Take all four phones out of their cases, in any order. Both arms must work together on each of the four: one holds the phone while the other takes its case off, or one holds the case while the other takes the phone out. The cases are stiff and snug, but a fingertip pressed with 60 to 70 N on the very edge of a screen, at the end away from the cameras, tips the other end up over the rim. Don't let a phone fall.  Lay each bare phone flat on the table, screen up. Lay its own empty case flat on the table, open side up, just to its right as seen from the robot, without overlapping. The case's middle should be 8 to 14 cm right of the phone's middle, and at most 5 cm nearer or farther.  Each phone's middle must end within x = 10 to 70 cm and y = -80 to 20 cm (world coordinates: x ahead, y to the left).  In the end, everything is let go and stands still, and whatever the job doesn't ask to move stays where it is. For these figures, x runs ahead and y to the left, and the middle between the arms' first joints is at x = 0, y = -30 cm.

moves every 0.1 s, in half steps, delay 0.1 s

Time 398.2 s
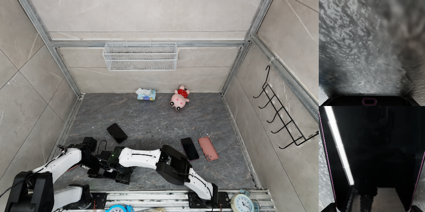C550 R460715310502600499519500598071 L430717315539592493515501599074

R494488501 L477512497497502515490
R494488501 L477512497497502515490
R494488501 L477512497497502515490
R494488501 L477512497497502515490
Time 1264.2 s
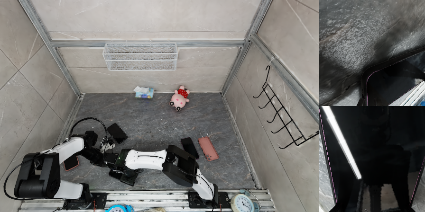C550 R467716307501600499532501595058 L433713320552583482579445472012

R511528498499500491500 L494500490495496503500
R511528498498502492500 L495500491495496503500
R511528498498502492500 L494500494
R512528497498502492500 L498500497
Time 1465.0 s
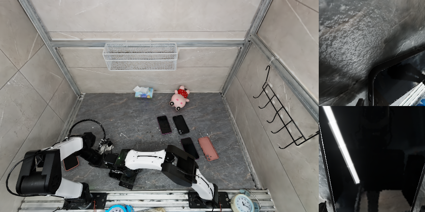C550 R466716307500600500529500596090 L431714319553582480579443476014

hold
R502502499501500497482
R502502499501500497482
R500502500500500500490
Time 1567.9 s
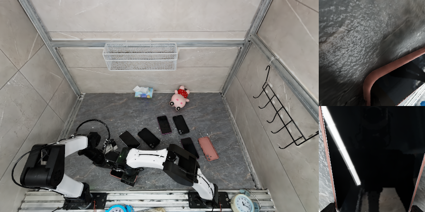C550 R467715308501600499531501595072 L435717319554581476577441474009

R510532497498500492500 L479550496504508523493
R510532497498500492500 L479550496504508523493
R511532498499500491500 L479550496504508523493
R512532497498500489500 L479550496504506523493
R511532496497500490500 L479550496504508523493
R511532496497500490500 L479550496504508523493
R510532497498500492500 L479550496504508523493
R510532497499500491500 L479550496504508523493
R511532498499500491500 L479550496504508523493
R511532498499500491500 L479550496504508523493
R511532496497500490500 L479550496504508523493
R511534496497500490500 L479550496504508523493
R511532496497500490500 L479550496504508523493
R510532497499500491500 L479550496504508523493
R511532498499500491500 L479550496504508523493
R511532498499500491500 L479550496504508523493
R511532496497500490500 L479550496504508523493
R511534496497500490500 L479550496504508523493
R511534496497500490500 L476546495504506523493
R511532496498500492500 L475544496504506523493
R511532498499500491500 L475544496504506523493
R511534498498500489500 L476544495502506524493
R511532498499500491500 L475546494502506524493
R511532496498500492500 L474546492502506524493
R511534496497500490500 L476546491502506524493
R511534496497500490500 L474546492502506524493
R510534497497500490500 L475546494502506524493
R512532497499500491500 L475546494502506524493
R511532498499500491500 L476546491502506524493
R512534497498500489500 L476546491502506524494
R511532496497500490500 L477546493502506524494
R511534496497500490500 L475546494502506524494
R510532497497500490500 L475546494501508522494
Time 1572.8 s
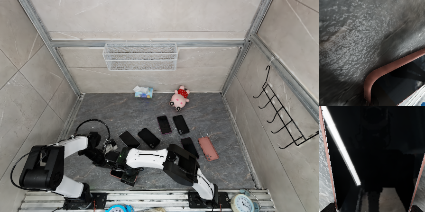C550 R467715308501600499531501595072 L435716319552582477578443474006

R511534496497500490500 L491552484501508518495
R511532496497500490500 L491550484500508516496
R510532497499500491500 L491550484500508516496
R511534498499500491500 L492550486502508515496
R511534496499500491500 L492550486502508515496
R511534496497500490500 L492550486502508515496
R511534496497500490500 L491550484500508516496
R510532497498500492500 L491550484502508515496
R512534497498500489500 L492550486502508515496
R511532498499500491500 L492550486502508515496
R511534496497500490500 L492550486500508516496
R511532496497500490500 L491550484500508516496
R511532496497500490500 L492550486502508515496
R510532497499500491500 L492550486502508515496
R511534498499500491500 L491550484500508516496
R511534498499500491500 L492550486500508516496
R511534496497500490500 L491550484502508515496
R511534496497500490500 L492562482502510520496
R511534496497500490500 L491568480503512521496
R511534496498500489500 L490574478503512526496
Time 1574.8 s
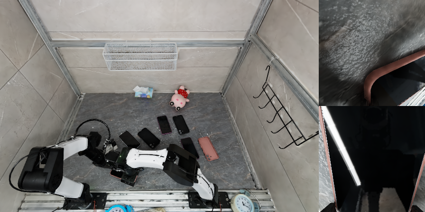C550 R467715308501600499531501595072 L435716319550583478579445473006

R511534498499500491500 L486580476504512530496
R510532497499500491500 L485584474506512534496
R510532497498500492500 L481590472505512536496
R510532497497500490500 L481590472505512536496
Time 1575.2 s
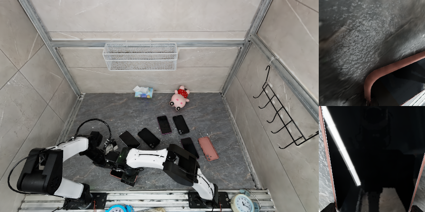C550 R467715308501600499531501595072 L435716319546586479582450472005

R510532497497500490500 L478590471505510536496
R510534497498500492500 L478590471503510533497
R510534497499500491500 L478588471503510529497
R511534498499500491500 L478588471502510527497
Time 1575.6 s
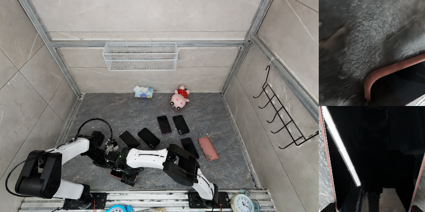C550 R467715308501600499531501595072 L435716319542588480584454471005

R511534498499500491500 L478586471501510525497
R511534496497500490494 L477586472501510525497
R511534496497500490494 L477584472501510525497
R510534497497500490495 L477584472501510525497
R510534497498500492495 L477584472501510525497
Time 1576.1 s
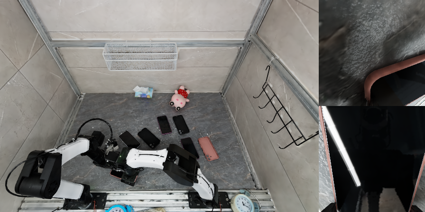C550 R467715308501600499531501595071 L435716319542589480584454471005

R511536498499500491495 L477582472501510525497
R511536498499500491505 L477582472501510525497
R510536497498500492500 L475580473501510525497
R511536496497500490500 L475580473501510525497
R510536497498500492500 L477566476500508523497
R510536497498500492500 L477554481501506522497
R510536497498500492500 L478544485500506521497
R510534497498500492500 L479534487499504519497
R510534497498500492500 L478524490498504517497
R510534497499500491500 L482514492498502517497
R511534498499500491500 L482510490495502515498
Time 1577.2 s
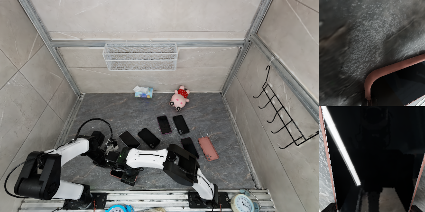C550 R467715308501600499531501595070 L435716319541589481584455470002

R510534497498500492500 L482508490495502515500
R510534497497500490500 L482510490496502514500
R510534497498500492500 L482510490496502514500
R510534497498500492500 L482510490496502514500
R510534497498500492500 L482512490496502514500
R500500500500500500500 L500500500500500500500
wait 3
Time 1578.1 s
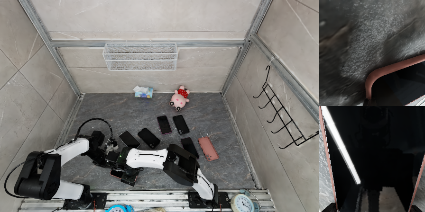C550 R467715308501600499531501595067 L435716319541589480585455471001

hold
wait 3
R500496500 L497498499
R498490501 L496496500
R498490501500500500521 L497492502499498494514
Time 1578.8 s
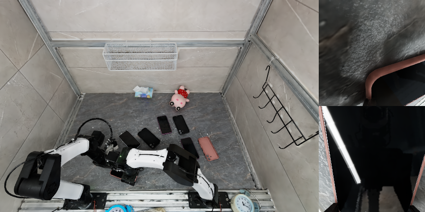C550 R467715308501600499531501595066 L435716319541589480585455471001

R496490500500500500521 L498490501496496486513
R494494501501500502512 L502490503497496479509
R495496503 L505492509497494474500
R494500501 L507496508500498479500
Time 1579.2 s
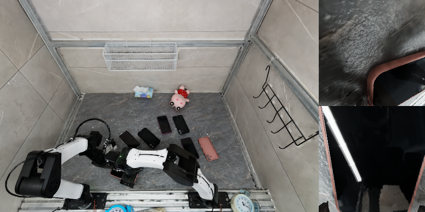C550 R467715308501600499531501595086 L434716319547586479582449475013

R494502501 L507496505502500487500
R497508502 L506496503504502491500
R498512501 L505496504503500494500
R498510501 L504496502
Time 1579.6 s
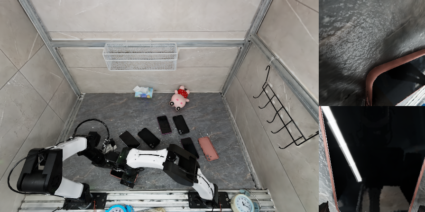C550 R468716308501600499531501595086 L435716319551583479580445475013

R497506502 L502498503
R494504501 L502498503
R496504500
R497502502
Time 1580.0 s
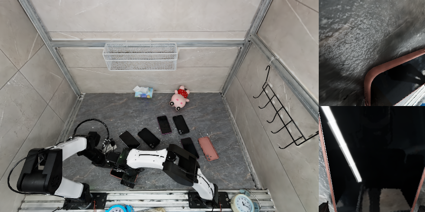C550 R468716308501600499531501595086 L435715319552583479579444475013

R497502502
R497502502
R497502502
R497502502
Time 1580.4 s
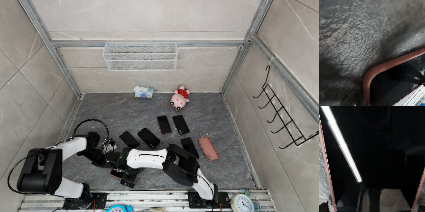C550 R468717308501600499531501595086 L435715319553582479579444475013

hold
R496498500
R496496500
R497496502
R497496502
R497496502
hold
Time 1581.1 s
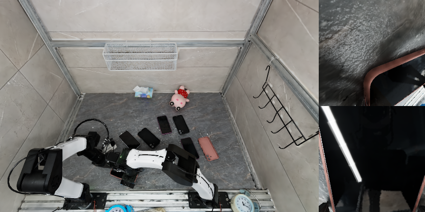C550 R468717308501600499531501595086 L435715320553583479579444475013

hold
R500500500500500500486
R500500500500500500486
R500500500500500500492
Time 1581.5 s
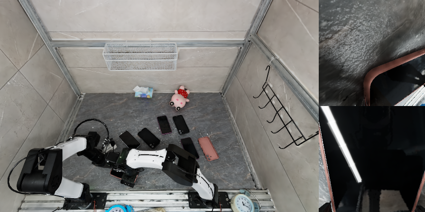C550 R467717308501600499531501595077 L435715320553583479579444475013

hold
hold
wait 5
R500500500500500500511
R500500500500500500511
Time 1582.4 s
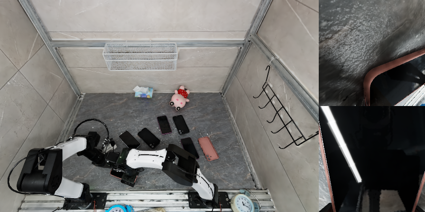C550 R467717308501600499531501595076 L435715320553583479579444475013

R500500500500500500507
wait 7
R500494500
R500488500
R500484500
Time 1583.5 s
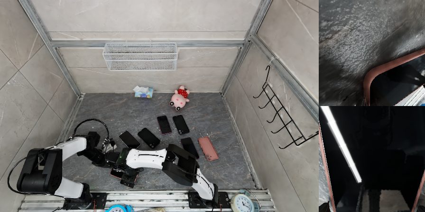C550 R467716309500600499531501595084 L435715320553583479579444475013

R502484499
R505490497
R508492498
R508492498
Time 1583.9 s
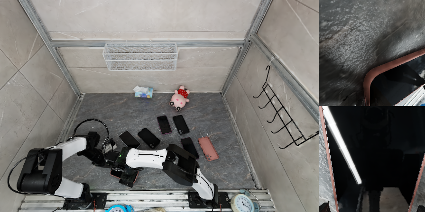C550 R466715309499600499531501595084 L435715320553583479579444475013

R506492499
R505492497
R503492498
R502494499
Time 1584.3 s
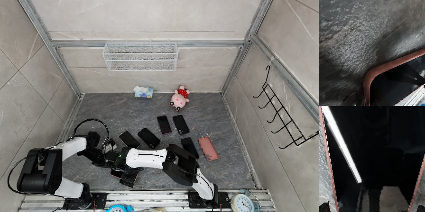C550 R467715309500600499531501595084 L435715320553583479579444475013

R500494500
R500494500
R498494501
R498494501
R500494500
R500494500
R500494500
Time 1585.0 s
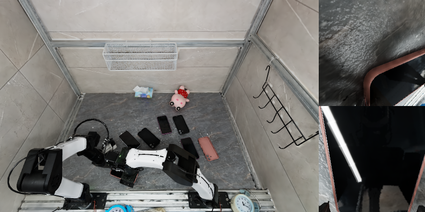C550 R467715309500600499531501595084 L435715320553583479579444475013

hold
hold
hold
R502502499499500498487
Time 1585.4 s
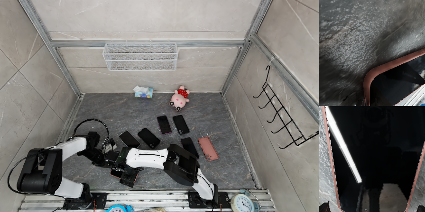C550 R467714309500600499531501595084 L435715320553583479579444475013

R502502499499500498487
R500502500499500498492
hold
hold
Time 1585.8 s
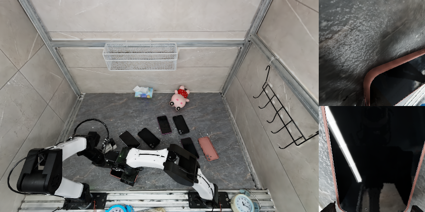C550 R467714309500600499531501595072 L435715320553583479579444475013

hold
hold
R500504500
R502506499
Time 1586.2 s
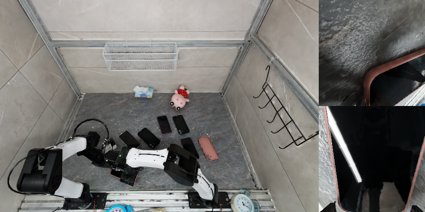C550 R467714309500600499531501595072 L435715320553583479579444475013

R502506499
R502506499
R502506499
R502506499
R502506499
R502506499
R502506499
R502506499
R500506500
R502506499
R500504500
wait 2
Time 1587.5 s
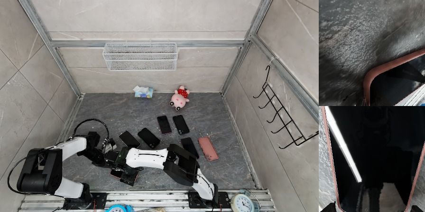C550 R467714309500600499531501595072 L435715320553583479579444475013

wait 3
R500502500
R500506500
R500510500
R502512499
R508518498501500497500
R511522498500500496500
R514524496499500494500
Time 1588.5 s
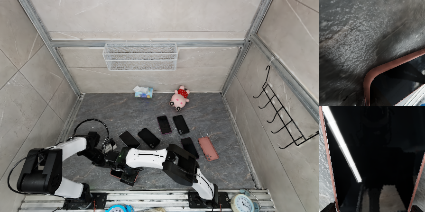C550 R467715309500600499531501595072 L435715320553583479579444475013

R516528495498500492500
R519532493497500490500
R522538494496500489500
R524538493497500488500
R522538494497500488500
R522538494497500488500
R522538494496500489500
R522538494496500489500
R524538493496500489500
R522538494497502488500
R522538494497502488500
R522538494497500488500
R522538494497500488500 L501502497
R522538494496500489500 L503506494496502500500
R522538494496500489500 L502508492
R522538494496500489500 L502510492494502501500
R522538494497500488500 L503512489491502501500
R522538494497502488500 L503514485489502502500
R522538494497502488500 L503516477487504501500
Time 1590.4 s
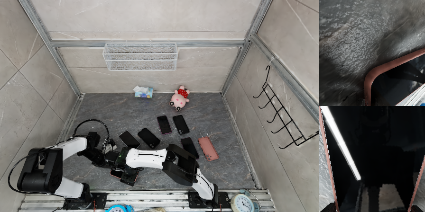C550 R467715309501600499531501595072 L435716319552582478579443476013

R522538494497500488500 L503518470487504501500
R522538494496500489500 L504518475489504502500
R524538493496500489500 L502520480492504502500
R524538493497500488500 L502526483495506503500
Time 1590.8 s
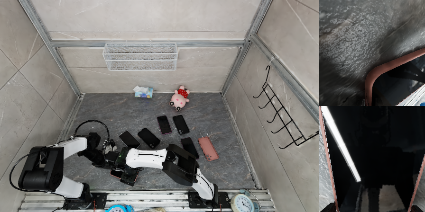C550 R467715309501600499531501595072 L435717318553582477579443477013

R522538494497500488500 L500532484496506505500
R522538494497500488500 L499536487499508505500
R522538494496500489500 L499542487500508507500
R522538494496500489500 L498548489501510509500
R522538494497500488500 L497552490503510510500
R522538494497502488500 L497552495504510511500
R522538494497502488500 L496550498506510510500
R524538493496500489500 L496550498506510510500
R524538493496500489500 L496550498506510510500
R524538493497500488500 L496550498506510510500
R522538494497500488500 L496550498506510510500
R522538494497500488500 L496550498506510510500
R524538493496500489500 L496550498506510510500
R522538494496500489500 L496550498506510510500
R524538493497500488500 L496550498506510510494
R522538494497500488500 L496550498506510510494
R522538494497500488500 L491552493504512514500
R522538494496500489500 L492550491503510512500
R522538494496500489500 L492546498504510511500
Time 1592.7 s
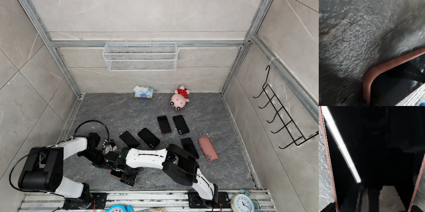C550 R467715309501600499531501595072 L435717318553581477578442476009

R522538494497500488500 L493546495504510511500
R522538494497502488500 L493546495503510512500
R524538493497502488500 L493548495503510512500
R524538493497500488500 L493548495503510512500
R524538493496500489500 L491548493503510512500
R524538493496500489500 L491548493503510512500
R522538494497500488500 L491546493503510512500
R522538494497500488500 L493546495503510512500
R522538494497500488500 L491546493503510512500
R522538494496500489500 L493548492503510512500
R522538494496500489500 L495552491504510511500
R524538493497500488500 L496556493504512511500
R522538494497500488500 L495554496504512511500
R522538494497500488500 L496554498506512510500
R524538493496500489500 L497552499507512512500
R524538493496500489500 L497552499507512512500
R524538493497500488500 L496552498507512512500
R522538494497500488500 L497552499507512512500
R522538494497500488500 L497552499507512512500
R524538493496500489500 L496552498507512512500
R524538493496500489500 L497552499507512512492
R524538493497500488500 L497552499507512512492
R522538494497500488500 L497552499507512512493
R522538494497500488500 L497552499507510512493
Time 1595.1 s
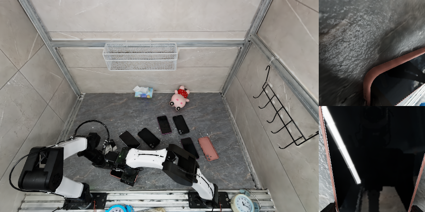C550 R467715309501600499531501595072 L435717318553582477578442476008

R524538493496500489500 L497552499507510512493
R522538494496500489500 L497552499506512510494
R522538494497500488500 L497552499506512510494
R522538494497500488500 L497552499507512512494
R522538494497502488500 L496552498506512510494
R524538493496500489500 L497552499506510510494
R524538493496500489500 L497552499506510510494
R522538494497500488500 L497552499506510510494
R522538494497500488500 L497552499506512510494
R522538494497500488500 L500500500500500500494
R524538493496500489500
R524538493496500489500 L500506493
R522538494497500488500 L502506492
R522538494497500488500 L500506493
R522538494497500488500 L500504493
R522538494496500489500 L500504493
R522538494496500489500 L500502493
R522538494497500488500 L499500494
R522538494497502488500 L500496496496502500514
R522538494497500488500 L501494497498502501512
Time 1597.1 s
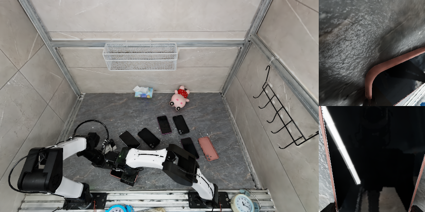C550 R467715309501600499531501595072 L435716318553582478578443476003

R522538494496500489500 L505494501498500501509
R522538494496500489500 L507494508
R522538494497500488500 L506496506
R522538494497500488500 L505498504
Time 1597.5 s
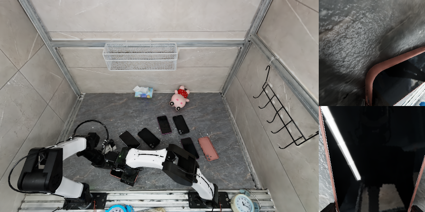C550 R467715309501600499531501595072 L435716318553582478579443477013

R522538494497500488500 L503498505
R522538494496500489500 L503498505
R522538494496500489500 L503498505
R522538494497500488500 L503498505
R522538494497502488500 L503498505
R522538494497502488500 L503498505
R522538494496500489500 L503498505
R522538494496500489500 L501498506
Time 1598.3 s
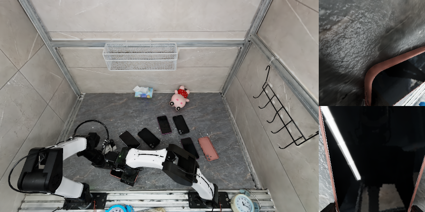C550 R467715309501600499531501595072 L435716318553582477579443477013

R522538494497500488500 L501500506
R522538494497500488500
R522538494497500488500
R522538494496500489500
